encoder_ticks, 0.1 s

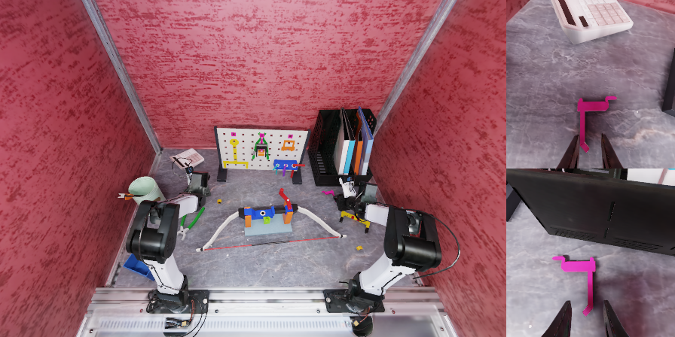R joints -13 98 43 7 -18 -18, 406 -353 40, 70 14 -70, 20 -98 0, 30. L joints -7 102 52 3 -21 -24, 441 309 56, 68 28 -68, 40 -92 3, 23. Camera -111 64 879, 63 -2 -77, -1 -100 2
1895,3162,2539,2133,1842,1844,30,1965,3213,2641,2081,1809,1779,23

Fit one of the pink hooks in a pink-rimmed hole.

1895,3162,2539,2133,1842,1844,30,1969,3220,2619,2100,1797,1789,23
